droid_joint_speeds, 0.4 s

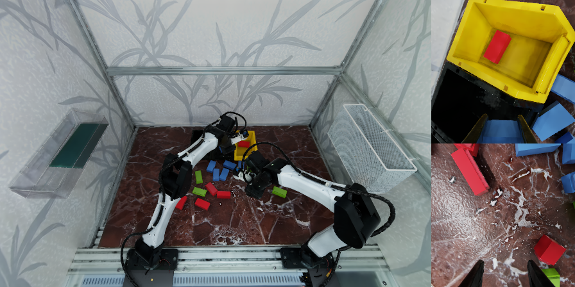R joints 38 90 63 -49 -3 -22, 254 -106 101, 16 18 -97, 86 -51 4, 45. L joints -32 136 124 -44 3 40, 497 -25 113, 42 -34 -84, -89 -34 -31, 31. Camera -122 55 884, 64 0 -77, -1 -100 0

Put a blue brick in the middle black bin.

[0.23, 0.70, 0.65, -0.03, -0.19, -0.57, 0.50, 0.17, 0.40, 0.23, 0.40, 0.05, 0.17, 1.00]
